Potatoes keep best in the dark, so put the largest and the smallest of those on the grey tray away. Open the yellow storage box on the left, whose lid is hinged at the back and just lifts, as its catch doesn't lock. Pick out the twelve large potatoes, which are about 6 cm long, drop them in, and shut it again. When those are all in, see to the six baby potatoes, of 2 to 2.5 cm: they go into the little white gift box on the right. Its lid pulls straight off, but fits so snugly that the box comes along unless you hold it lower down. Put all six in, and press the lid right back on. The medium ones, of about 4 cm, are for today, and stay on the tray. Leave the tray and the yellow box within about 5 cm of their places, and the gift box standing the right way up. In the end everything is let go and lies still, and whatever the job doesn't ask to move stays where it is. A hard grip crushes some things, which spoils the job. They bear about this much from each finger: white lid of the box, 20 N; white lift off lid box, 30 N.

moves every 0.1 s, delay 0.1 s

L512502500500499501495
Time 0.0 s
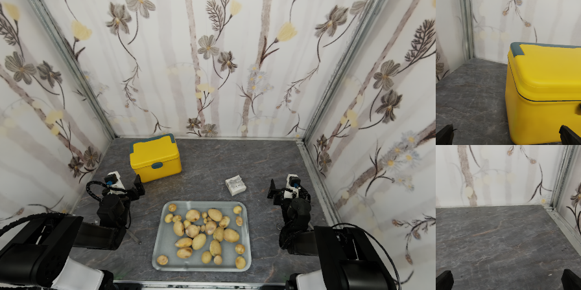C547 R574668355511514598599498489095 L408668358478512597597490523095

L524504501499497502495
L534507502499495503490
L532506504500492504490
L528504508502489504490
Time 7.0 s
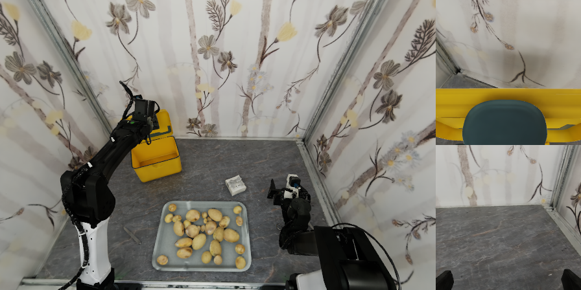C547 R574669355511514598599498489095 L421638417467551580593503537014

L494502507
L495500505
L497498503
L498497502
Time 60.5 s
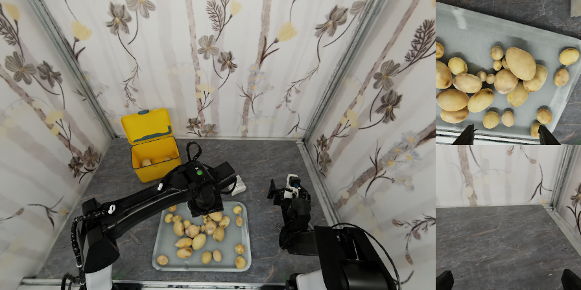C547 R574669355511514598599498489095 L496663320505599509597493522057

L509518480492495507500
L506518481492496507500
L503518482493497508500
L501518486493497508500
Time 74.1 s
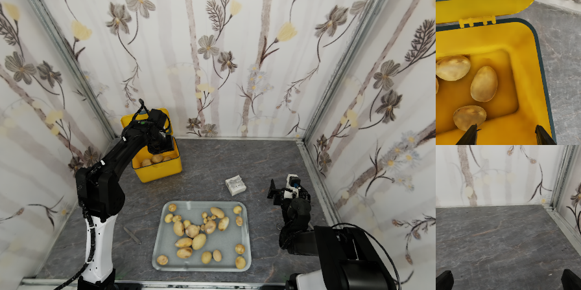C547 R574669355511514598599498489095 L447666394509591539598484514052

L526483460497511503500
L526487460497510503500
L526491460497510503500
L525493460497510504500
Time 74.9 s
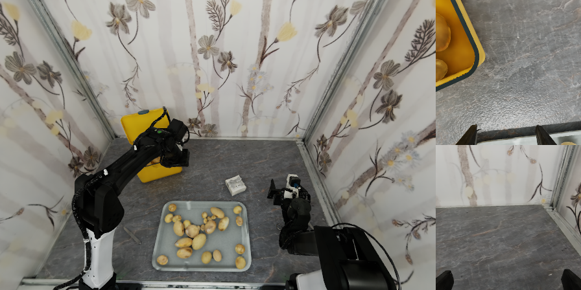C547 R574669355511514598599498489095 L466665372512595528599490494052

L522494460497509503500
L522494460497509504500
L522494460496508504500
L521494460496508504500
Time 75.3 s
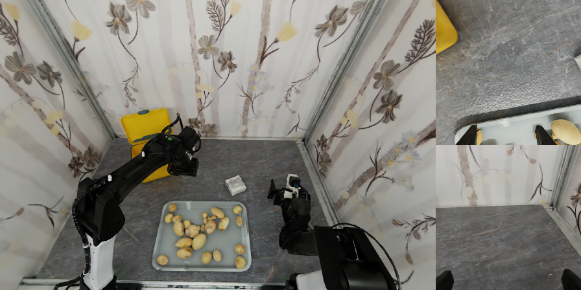C547 R574669355511514598599498489095 L476666361511597523598493483052

L520495460496508503500
L520495460496507503500
L520495460496507503500
L520495460496507503500
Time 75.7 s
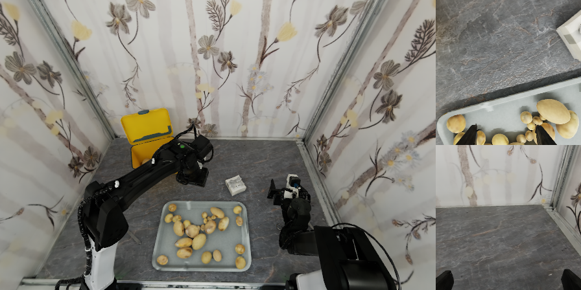C547 R574669355511514598599498489095 L485667350510598517596495473052

L520495461496507503500
L520496462496507504500
L521496463495507504500
L522497465495507503500
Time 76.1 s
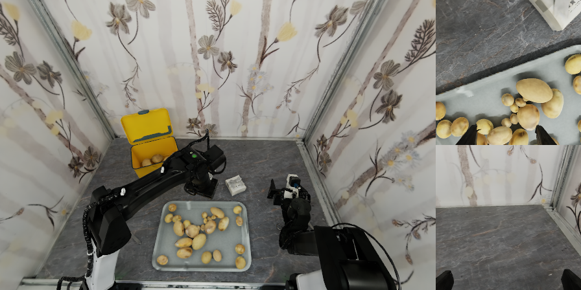C547 R574669355511514598599498489095 L494667338509599513593496464052

L513501475496504503500
L509505476495504504500
L509505477495504504500
L511504478495504504500
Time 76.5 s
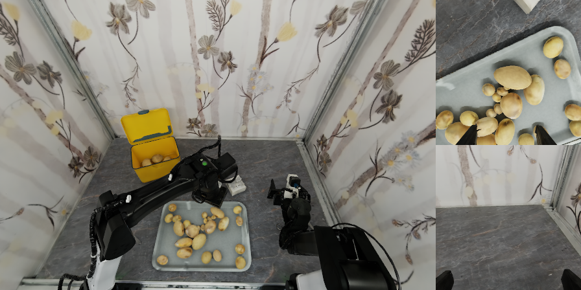C547 R574669355511514598599498489095 L501667330508599510590497457052

L509503481495503503500
L506502482495502503500
L503502484496501502500
L503502485496501502500
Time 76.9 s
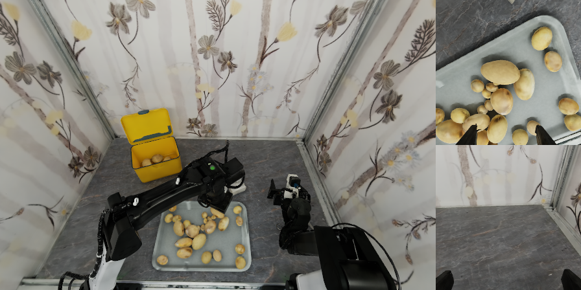C547 R574669355511514598599498489095 L505667326507599508589498454052

L503502485496502502500
L504502486496502502500
L503502487496502502500
L503502487496502502500
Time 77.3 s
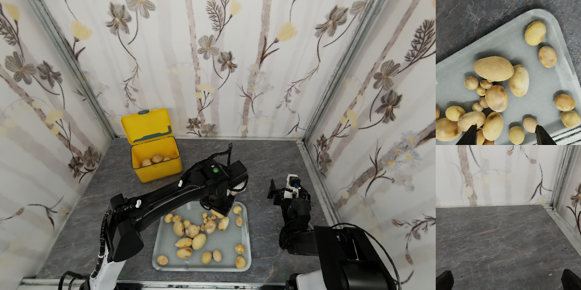C547 R574669355511514598599498489095 L507668324506600507588498452052

L501502488497501502500
L499501490497500502500
L498501492497500502500
L497501494497500502500
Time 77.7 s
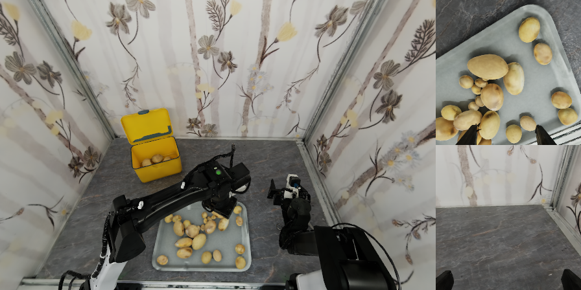C547 R574669355511514598599498489095 L508668322506600506587498451052

L497501494497500502500
L497501494497500502500
L497501495
L499501496
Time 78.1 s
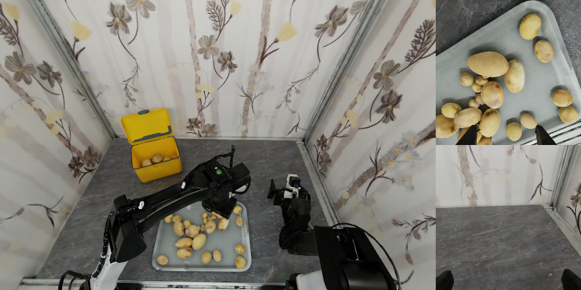C547 R574669355511514598599498489095 L507668322505600505587498451052

L499500498
hold
hold
hold
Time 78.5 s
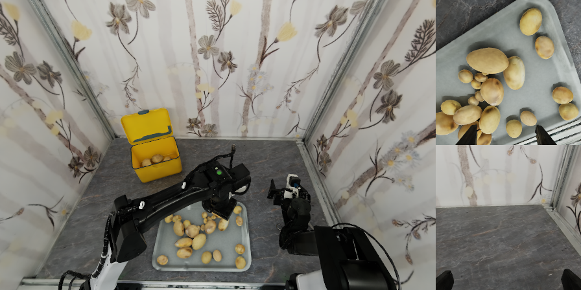C547 R574669355511514598599498489095 L507668321504600503587498451052

hold
L500502502500495499507
L500503504500490500507
L499506507500483500500
L499508509500478500500
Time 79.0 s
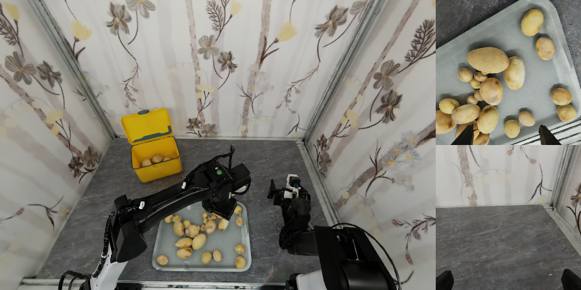C547 R574669355511514598599498489095 L507668321504600503589498455058

L499509511500475500500
L498509513500473500500
L497510515500471500500
L497509516500471499500
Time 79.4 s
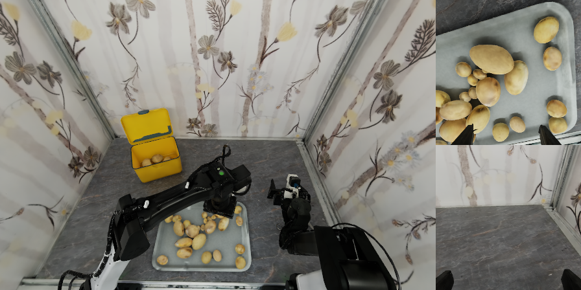C547 R574669355511514598599498489095 L507672322502600502598499479058

L498508516501471499500
L498507515501471499500
L498508514501471500500
L498509515500470500500
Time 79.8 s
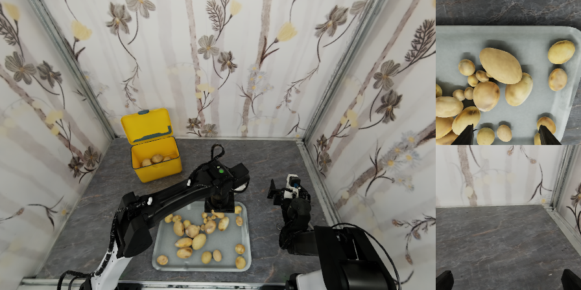C547 R574669355511514598599498489095 L506674325501600501600499503058

L498509514501470500500
L497510514501470500500
L497510512500471500500
L496512512500471501500
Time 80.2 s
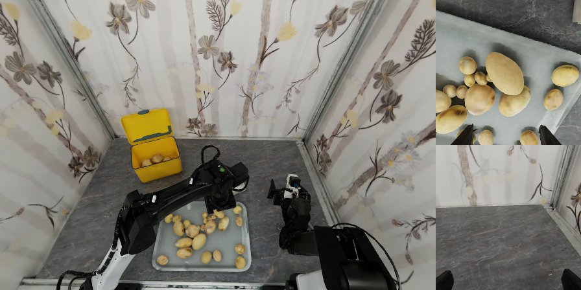C547 R574669355511514598599498489095 L506677328501600501594499533058

L496513511500470501500
L496513510500470501500
L497512509500470500500
L496513508500470501500
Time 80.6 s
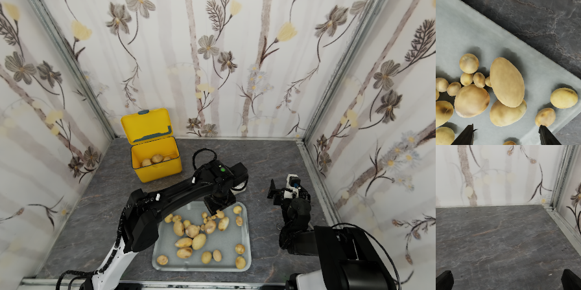C547 R574669355511514598599498489095 L506680329500600500584500555058

L495516506499470501500
L494518504498470502500
L493524503498475502500
L494528502498480502500
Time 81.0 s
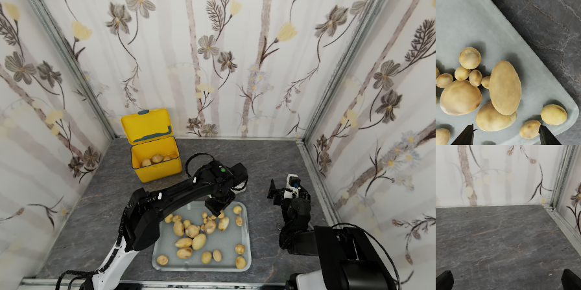C547 R574669355511514598599498489095 L507683331500600500566500575058

L494524501498487502500
L495522502499492502500
L495520502500495501500
L494520502500497501500
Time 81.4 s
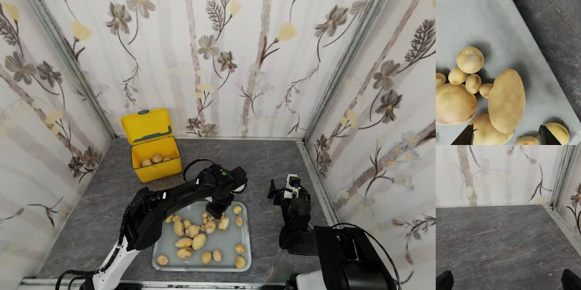C547 R574669355511514598599498489095 L507689331499600499556501583058

L494519501
L495515502
L495513502
L494513501
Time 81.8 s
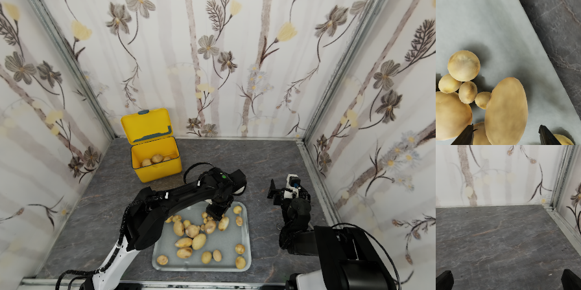C547 R574669355511514598599498489095 L507693331500600500555500583058

L493514501
L492516500499499502500
L492514500499499503500
L493511500499499503500
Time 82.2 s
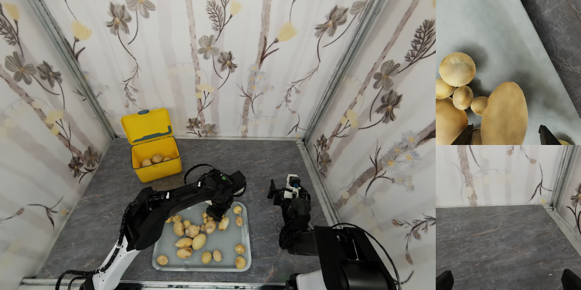C547 R574669355511514598599498489095 L507695331500600500555500583058

L493508501499499503495
L493506501499499502495
L493504501499499502490
L493504501499499502490
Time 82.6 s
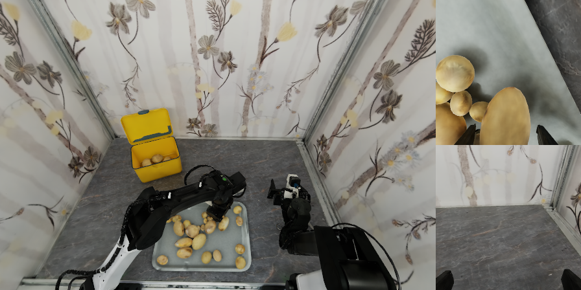C547 R574669355511514598599498489095 L507696331500600499555501584052

L493504501499499502490
L494504500499499502490
L495503499499500502490
L496503498500500501490
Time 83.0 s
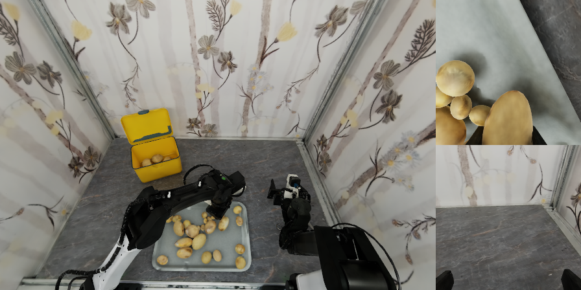C547 R574669355511514598599498489095 L506697331500600499554501584038

L497503498500500501490
L497503498500500501495
L497503498499500502495
L497502498499500502495
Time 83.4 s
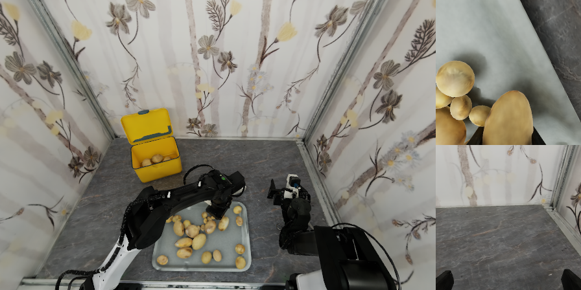C547 R574669355511514598599498489095 L506697331500600499554501584037

L497502498499500502505
L497502498
L497502498
L497502498
L497502498
L497502498
L497502499
L497489499
L497475498
L493453502503500501500
L493433508507500498500
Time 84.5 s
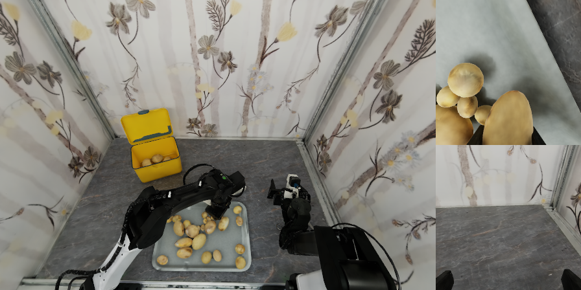C547 R574669355511514598599498489095 L503695330494600496554506584037

L488430519510501495500
L482429526511501493500
L475437530512501493500
L474446533512502493500
